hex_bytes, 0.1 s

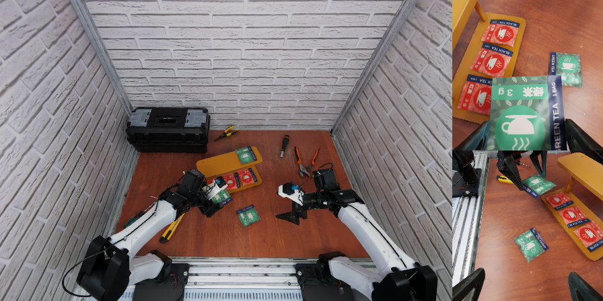R 203 746 321, -80 58 15, 19 1 98, 89. L -42 802 370, 56 75 36, 52 2 -86, 77. Camera 931, 0 79 61, 100 0 0

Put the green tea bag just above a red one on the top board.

8008008008008008000008F181179D88F80E747304
